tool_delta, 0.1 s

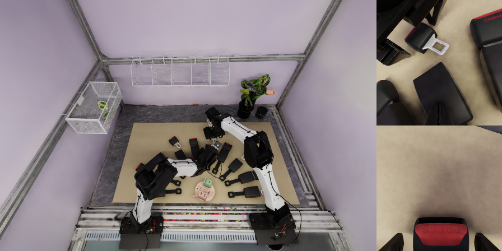R 132 887 602, -8 96 28, 97 1 25, 76. L 94 868 469, 26 62 74, 75 35 -56, 0. Camera 912, -2 79 61, 100 2 0

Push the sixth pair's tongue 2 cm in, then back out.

R500500500500500500460 L475508504497492503500
